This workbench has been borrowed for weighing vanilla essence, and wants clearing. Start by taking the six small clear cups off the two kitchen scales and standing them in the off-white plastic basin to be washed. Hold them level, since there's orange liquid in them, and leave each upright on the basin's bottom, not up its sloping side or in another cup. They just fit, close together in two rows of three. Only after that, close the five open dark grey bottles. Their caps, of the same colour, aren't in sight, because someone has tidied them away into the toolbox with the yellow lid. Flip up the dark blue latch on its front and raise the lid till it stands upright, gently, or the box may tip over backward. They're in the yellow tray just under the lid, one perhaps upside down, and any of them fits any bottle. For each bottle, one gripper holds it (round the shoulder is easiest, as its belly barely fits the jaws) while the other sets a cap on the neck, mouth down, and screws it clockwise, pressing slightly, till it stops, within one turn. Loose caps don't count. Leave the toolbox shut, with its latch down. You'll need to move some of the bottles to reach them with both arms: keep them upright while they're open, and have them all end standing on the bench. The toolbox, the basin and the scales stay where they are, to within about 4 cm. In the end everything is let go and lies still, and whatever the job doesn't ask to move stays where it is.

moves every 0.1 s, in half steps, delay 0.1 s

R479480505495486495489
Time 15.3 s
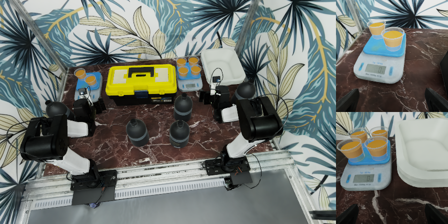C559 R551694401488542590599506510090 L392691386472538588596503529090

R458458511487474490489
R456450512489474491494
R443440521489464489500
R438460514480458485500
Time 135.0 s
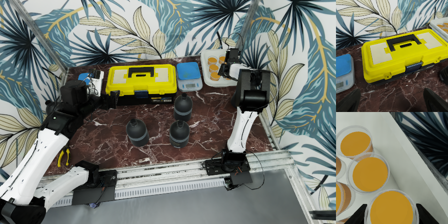C559 R585696432529575559589501455063 L435643365524546585596499473086

R497512492
R497512494
R497512494
R497510496
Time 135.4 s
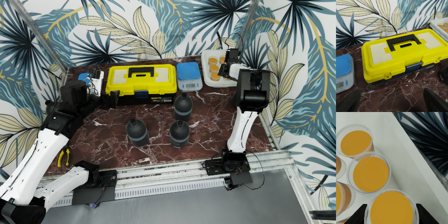C559 R585697432529575559589500455063 L435643365524546585596499473086

R497508496
R497508496
R497508496
R497508496
R499506496
R499506496
R499506496
R499506496
R499506496
R499506496
R499506496498500502514
R499506496498500502508
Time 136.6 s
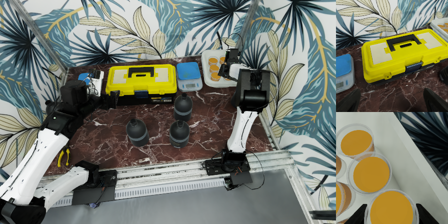C559 R585697432530575559589500455067 L435643365524546585596499473086

R499508496
R499508494
R499508494
R497508496
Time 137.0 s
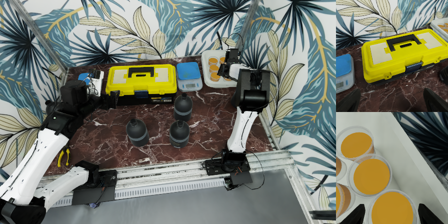C559 R585697432530575559589500454072 L435643365524546585596499473086

R497508496
R497508496
R499508494
R495482489
R492456483
R481432473496494499500
R470408466498488500500
R472404480506488499500
R455392486516480498500
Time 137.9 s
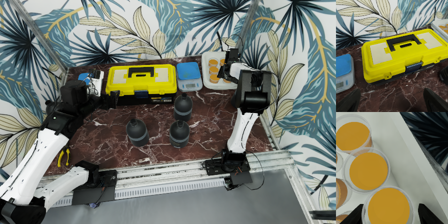C559 R583697423527583549589498455072 L435643365524546585596499473086

R445382491527474497500
R433372487531466498500
R447376505535472496500
R448372511539472497500
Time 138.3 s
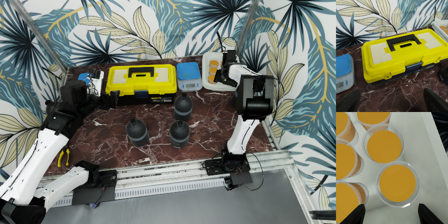C559 R575694415520586548593498464072 L435643365524546585596499473086

R446370513541470497500
R435362504542466499500
R448368513540472499500
R448368513542472499500
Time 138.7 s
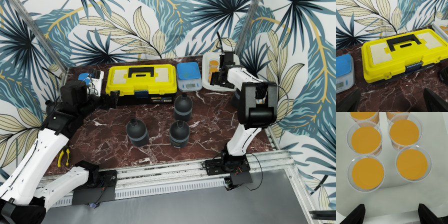C559 R567689408512586550597500476072 L435643365524546585596499473086

R444368511542470499500
R434366499542466499500
R446368511542472499500
R446368511544472502500
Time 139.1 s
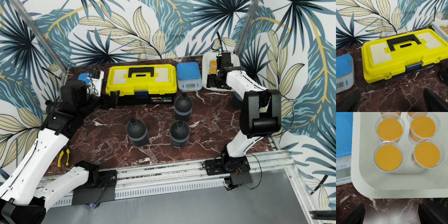C559 R559684402505585552599501489072 L435643365524546585596499473086

R443372505542472501500
R432368493542468503500
R443372505542472503500
R445372505544472506500
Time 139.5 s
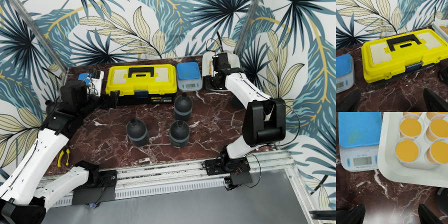C559 R551679397497584553600503502072 L435643365524546585596499473086

R442376498542472505500
R429372489542468505500
R441376500542474505500
R442376498543474508500
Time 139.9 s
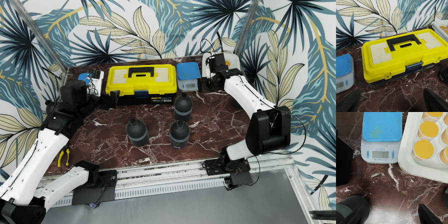C559 R542673390488584553599504516072 L435643365524546585596499473086

R440376496541472509500
R425368486543468512500
R440372498545474512500
R438372498545474514500
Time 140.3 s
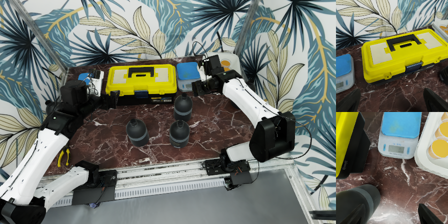C559 R534670383481584551596504529072 L435643365524546585596499473086

R434374495544472516500
R419372485546468516500
R434374497546474518500
R432378495546474520500
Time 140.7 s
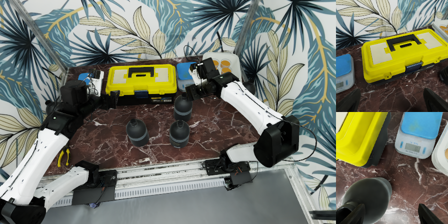C559 R526668377475584549592504540072 L435643365524546585596499473086

R427384490544474522500
R412388478544468522500
R429392489541474524500
R433398489539476525500
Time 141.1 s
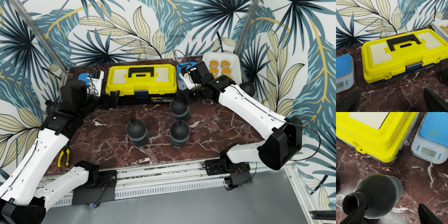C559 R517666371467582547585504552072 L435643365524546585596499473086

R429406485539476525500
R413410472539470525500
R427406488539478527500
R426400496538480531500
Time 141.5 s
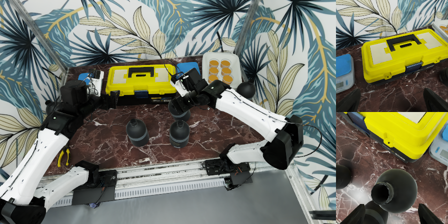C559 R507668361460583540575504566072 L435643365524546585596499473086

R420398496540480533500
R400400481538472537500
R414402491536478537500
R414404495534480537500
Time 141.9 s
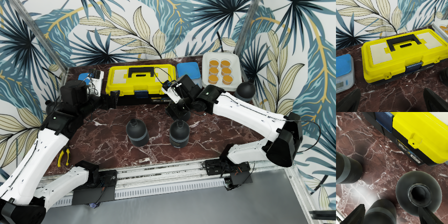C559 R501667356456581538568502573072 L435643365524546585596499473086

R407406490533478539500
R394406478531472538500
R410404490531480540500
R410402492529480540500
